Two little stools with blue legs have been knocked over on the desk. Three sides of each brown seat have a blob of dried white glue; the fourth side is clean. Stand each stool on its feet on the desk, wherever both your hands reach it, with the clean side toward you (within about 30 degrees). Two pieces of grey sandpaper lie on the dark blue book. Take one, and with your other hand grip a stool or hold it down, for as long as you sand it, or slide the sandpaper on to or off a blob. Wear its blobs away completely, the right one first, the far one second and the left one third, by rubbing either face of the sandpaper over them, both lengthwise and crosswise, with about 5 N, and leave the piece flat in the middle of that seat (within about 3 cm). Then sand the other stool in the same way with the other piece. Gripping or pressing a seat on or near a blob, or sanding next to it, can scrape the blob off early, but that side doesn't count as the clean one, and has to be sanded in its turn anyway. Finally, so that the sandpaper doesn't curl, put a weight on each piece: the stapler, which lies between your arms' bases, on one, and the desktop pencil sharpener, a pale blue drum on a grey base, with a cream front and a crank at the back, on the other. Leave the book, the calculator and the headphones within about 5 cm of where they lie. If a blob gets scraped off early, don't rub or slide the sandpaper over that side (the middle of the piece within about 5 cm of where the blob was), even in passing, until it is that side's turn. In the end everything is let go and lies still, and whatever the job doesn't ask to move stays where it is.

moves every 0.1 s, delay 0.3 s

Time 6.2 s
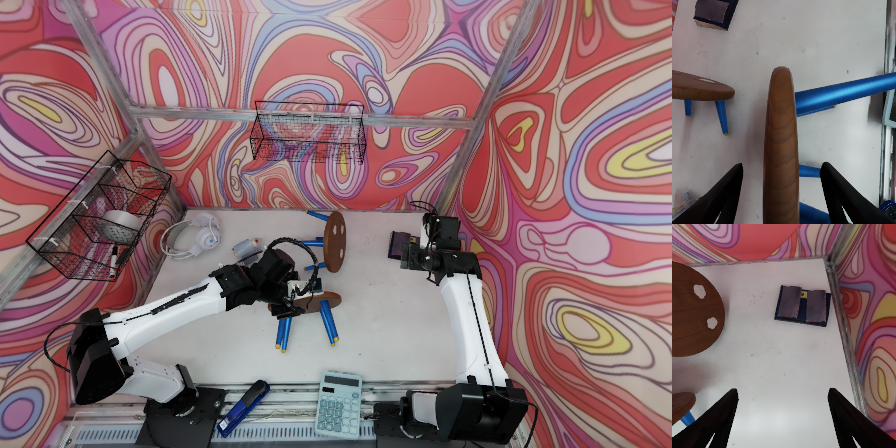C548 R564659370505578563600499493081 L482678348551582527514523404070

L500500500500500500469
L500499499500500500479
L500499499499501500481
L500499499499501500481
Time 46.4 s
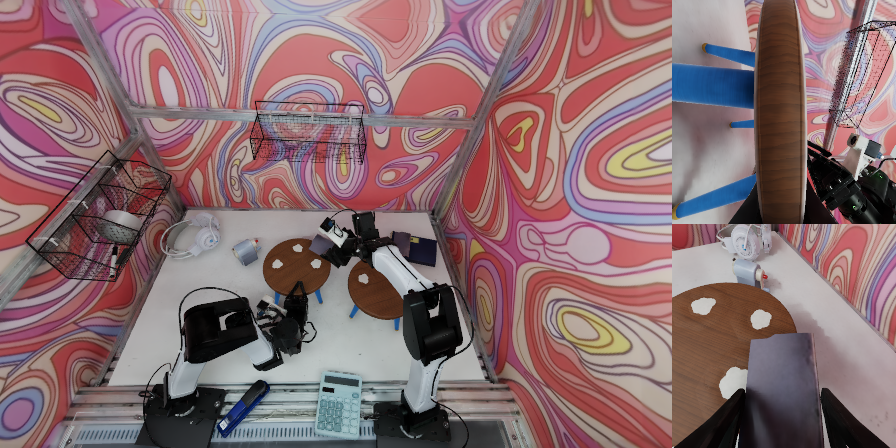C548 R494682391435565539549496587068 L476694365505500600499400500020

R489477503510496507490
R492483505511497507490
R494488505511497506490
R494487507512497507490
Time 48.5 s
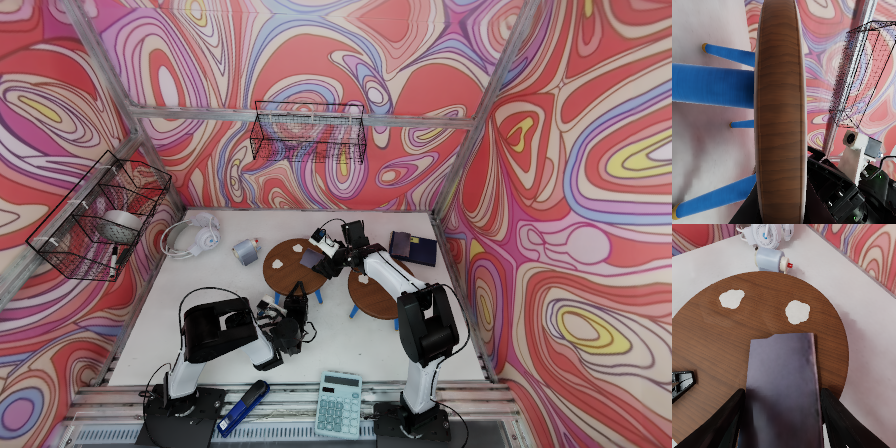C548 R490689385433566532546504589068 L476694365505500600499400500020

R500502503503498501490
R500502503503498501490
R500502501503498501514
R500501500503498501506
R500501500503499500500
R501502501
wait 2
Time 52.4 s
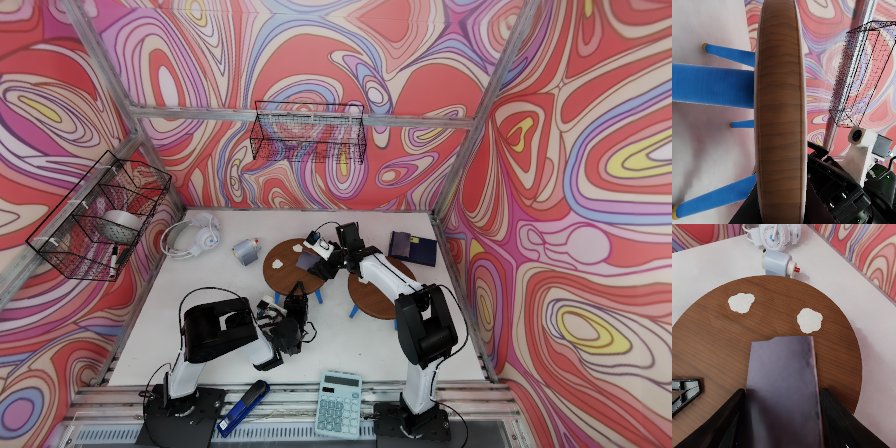C548 R488690386433566534545500589068 L476694365505500600499400500020

R494494485495496505490
R488494473494495506490
R484493462493494508490
R485493464493495507490
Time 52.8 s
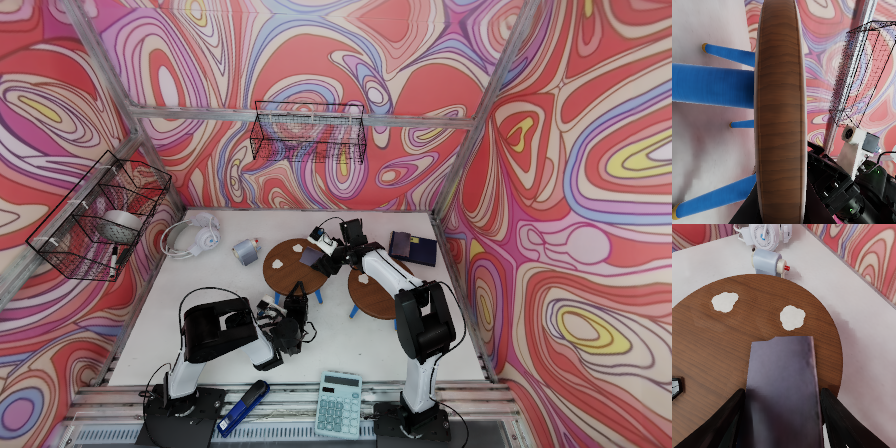C548 R489690387432566533545501589068 L476694365505500600499400500020

R484494466493495506490
R485496470494496505490
R501502485497500499490
R516507500499504493490
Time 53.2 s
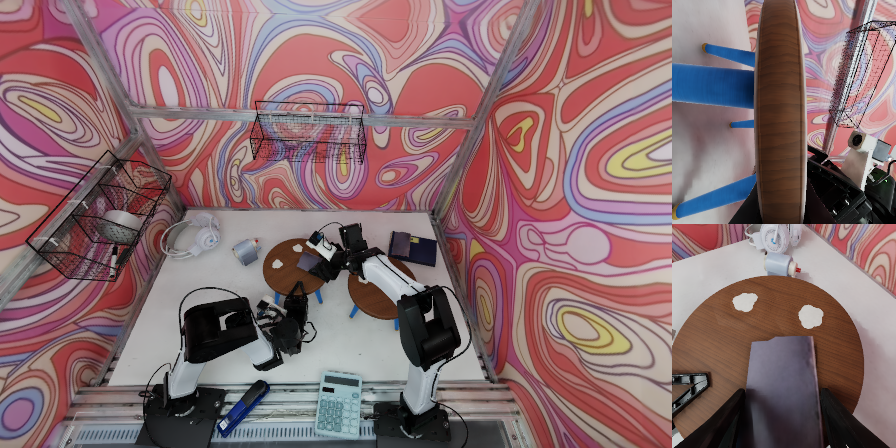C548 R486689381430564530543505590068 L476694365505500600499400500020

R526511511500507489490
R531512507499506490490
R533513502498505491490
R526490503498505494490
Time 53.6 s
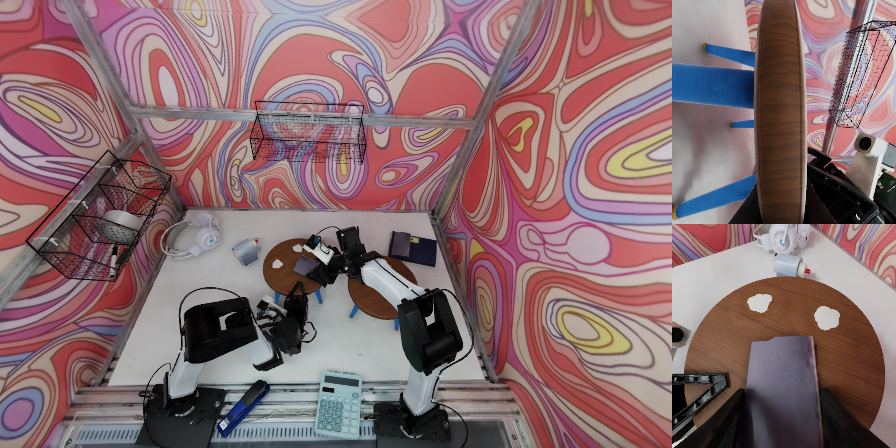C548 R485689378429564530542504591068 L476694365505500600499400500020

R516466502499504497490
R500461507501503499490
R485459514504502502490
R475460519508501505490
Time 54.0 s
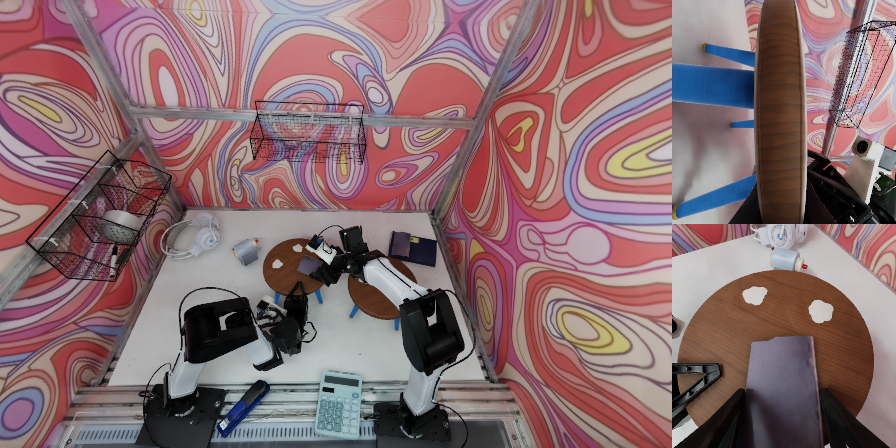C548 R489689379433568529543504590068 L476694365505500600499400500020

R468473523509500505490
R465485522509500505490
R476499520510500505490
R486506519511501505490
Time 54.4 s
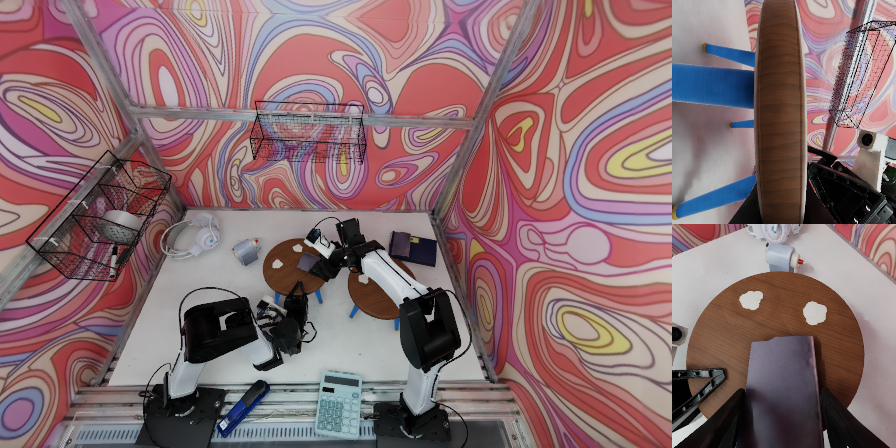C548 R486686380435571528545506589068 L476694365505500600499400500020

R495513514510501504490
R508513522509504499490
R519513530508506494490
R521512528505506493490
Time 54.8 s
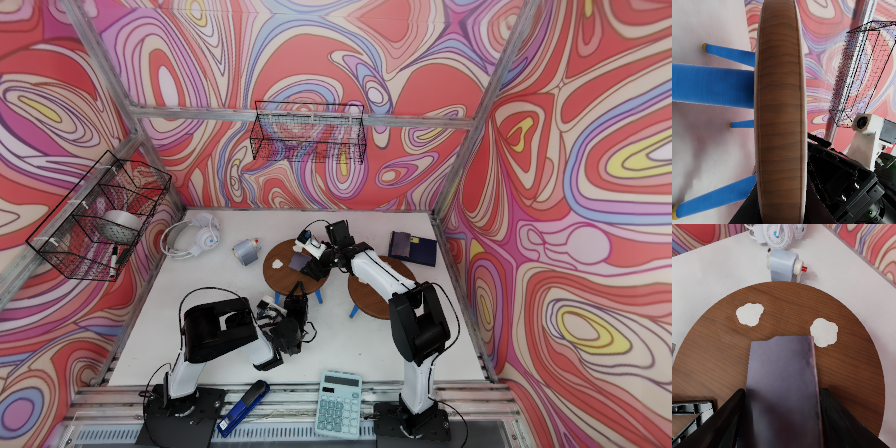C548 R480689384432566532544501590068 L476694365505500600499400500020

R522511530505505493490
R525510532504505493490
R526512514501503494490
R526513495498500496490
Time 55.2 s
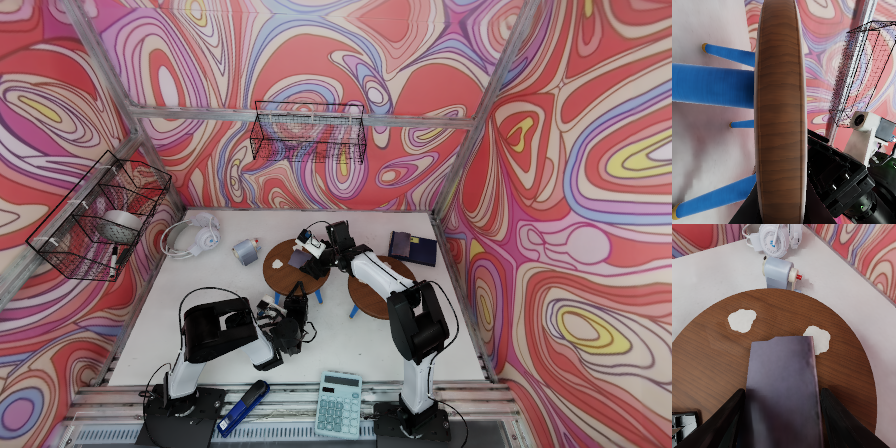C548 R480690386432566533544501590068 L476694365505500600499400500020

R523514478495497497490
R529515477495498495490
R533514481495500494490
R534514484495500494490
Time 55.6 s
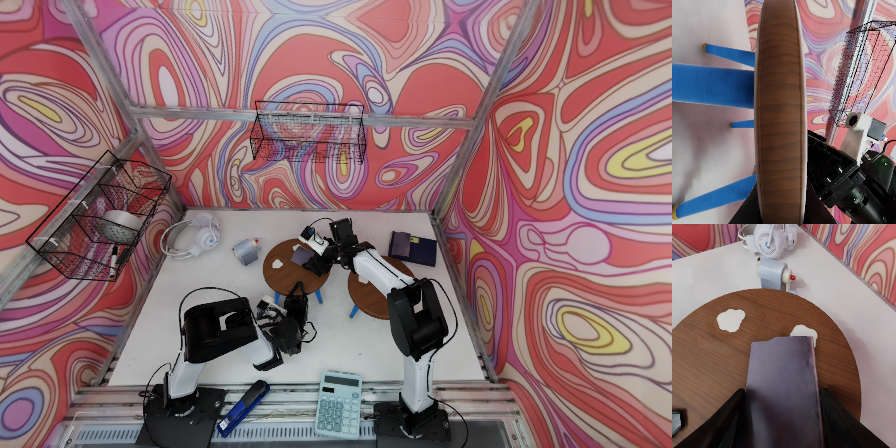C548 R484690386431564533544501590068 L476694365505500600499400500020

R534514484495501494490
R524493490495501496490
R514473496495501497490
R499467507497502498490
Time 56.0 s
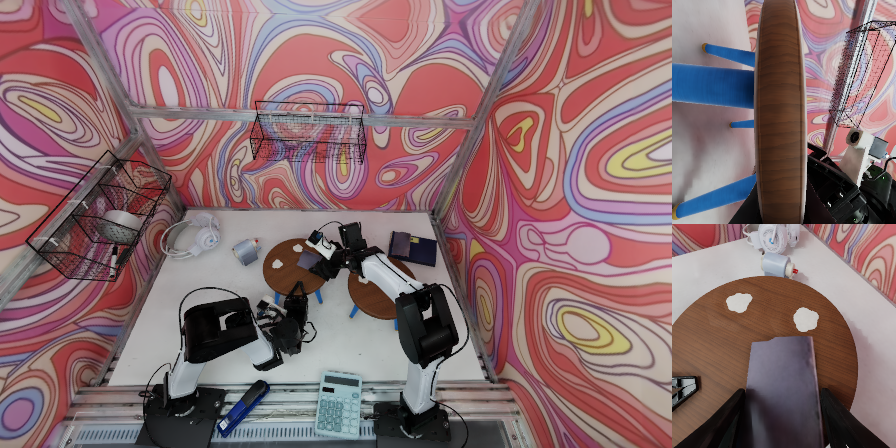C548 R489690384431564532543501590068 L476694365505500600499400500020

R485465518501502500490
R473465530506501502490
R474468528508500503490
R470470529509500504490
